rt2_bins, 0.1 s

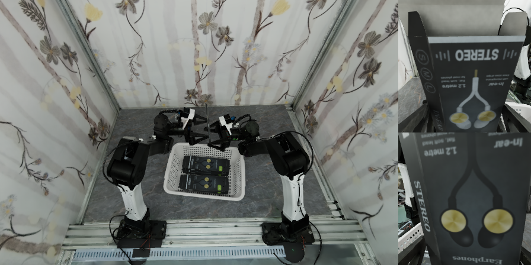R 349 25 205, -17 98 9, 98 18 -13, 94. L 353 38 259, -2 -100 8, -100 2 3, 89. Camera -155 44 883, 61 3 -79, 2 -100 -2

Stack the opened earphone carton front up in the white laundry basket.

0 128 128 128 128 129 128 87 128 128 128 128 128 128 25
